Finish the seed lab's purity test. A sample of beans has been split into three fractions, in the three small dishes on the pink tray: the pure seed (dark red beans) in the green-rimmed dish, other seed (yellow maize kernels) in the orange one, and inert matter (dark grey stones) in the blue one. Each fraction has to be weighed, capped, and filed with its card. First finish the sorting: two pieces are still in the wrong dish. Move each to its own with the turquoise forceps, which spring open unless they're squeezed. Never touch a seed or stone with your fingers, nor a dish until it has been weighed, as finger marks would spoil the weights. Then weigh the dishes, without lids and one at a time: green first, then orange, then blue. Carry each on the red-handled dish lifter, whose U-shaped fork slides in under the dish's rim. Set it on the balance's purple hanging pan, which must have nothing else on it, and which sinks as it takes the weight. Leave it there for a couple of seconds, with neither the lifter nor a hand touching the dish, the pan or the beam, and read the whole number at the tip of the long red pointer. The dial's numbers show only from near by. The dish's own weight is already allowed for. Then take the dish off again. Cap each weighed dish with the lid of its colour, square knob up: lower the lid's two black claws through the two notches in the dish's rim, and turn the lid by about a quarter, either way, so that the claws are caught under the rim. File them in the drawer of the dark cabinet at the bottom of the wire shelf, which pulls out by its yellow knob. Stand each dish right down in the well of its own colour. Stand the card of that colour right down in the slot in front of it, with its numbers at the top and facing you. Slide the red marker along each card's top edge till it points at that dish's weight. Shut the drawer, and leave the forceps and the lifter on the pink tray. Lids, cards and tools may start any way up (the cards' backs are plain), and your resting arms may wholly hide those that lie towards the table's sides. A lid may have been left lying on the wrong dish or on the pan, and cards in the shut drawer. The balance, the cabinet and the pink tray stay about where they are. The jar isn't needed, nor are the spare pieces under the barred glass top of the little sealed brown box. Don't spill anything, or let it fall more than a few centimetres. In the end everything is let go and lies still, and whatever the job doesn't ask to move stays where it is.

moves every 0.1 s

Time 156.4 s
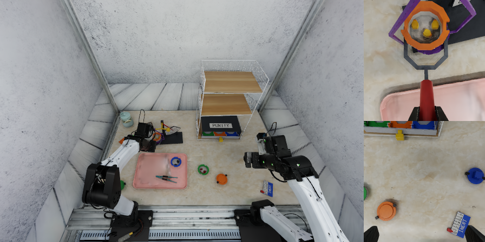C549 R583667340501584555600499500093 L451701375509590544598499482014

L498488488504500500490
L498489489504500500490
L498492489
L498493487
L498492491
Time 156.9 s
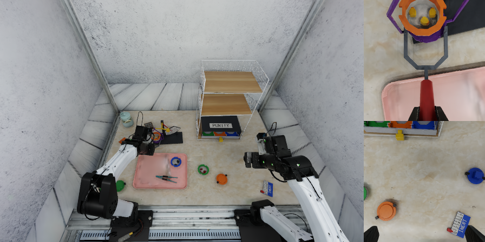C549 R583667340501584555600499500093 L450700370509589545598499482014

L498492493
L498493493
L498493491
L498492490
L499492491
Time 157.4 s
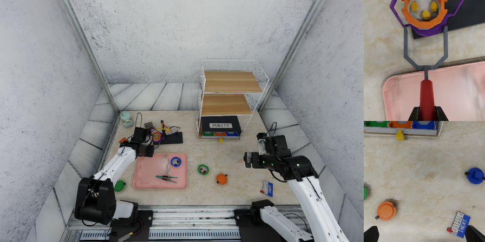C549 R583667340501584555600499500093 L450699368509589545598499482014

L499494494
L499495496
L499496498
L499495499
L499494499
L499494499
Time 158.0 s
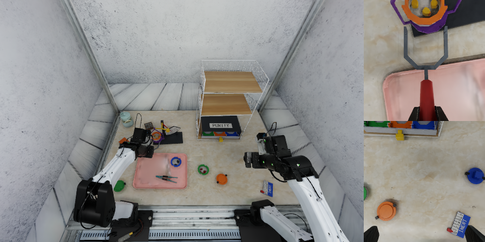C549 R583667340501584555600499500093 L450699367509588546598499482014

L499495499
L499497500
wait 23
L502500500
L503501501
L502501501
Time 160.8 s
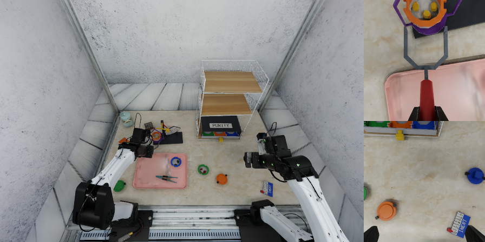C549 R583667340501584555600499500093 L449697366509588547598500482014

hold
L502500504
L503500506
L503499509
L504496512
L504493515
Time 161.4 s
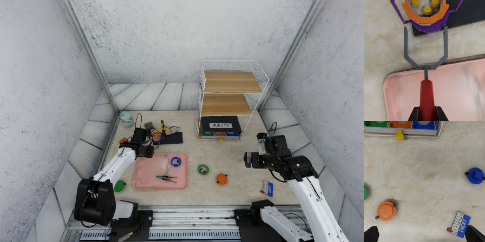C549 R583667340501584555600499500093 L449699367508589545598500482014

L504491516
L504492513
L504492511
L503493509
L503492508
L503493508
